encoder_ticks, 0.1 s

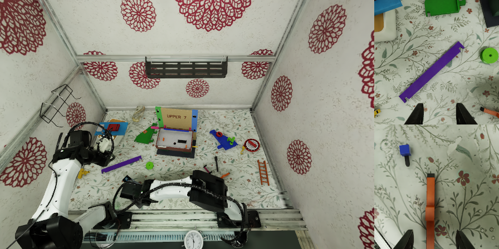R joints 81 121 86 -34 12 26, 110 169 42, 28 35 -89, 80 -61 2, 43. L joints 14 62 56 -59 17 30, 249 319 181, 47 -17 -87, -34 -94 0, 34. Camera -130 -64 879, 64 0 -77, -1 -100 0
2968,3423,3031,1659,2187,2348,43,2207,2755,2686,1373,2236,2386,34

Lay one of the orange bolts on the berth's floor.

2964,3445,3047,1690,2185,2338,44,2207,2755,2686,1373,2236,2386,34
